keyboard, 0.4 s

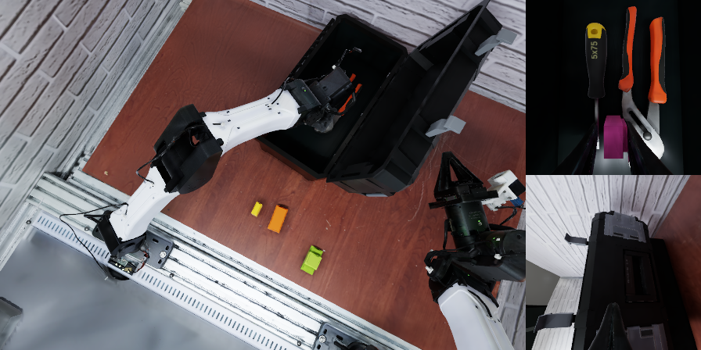R 351 527 152, -13 2 99, 0 100 -2, 0. L 143 728 347, 26 88 40, 83 1 -56, 34. Camera 754, -1 97 22, 100 1 0

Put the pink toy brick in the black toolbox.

L> a3 r28 s3
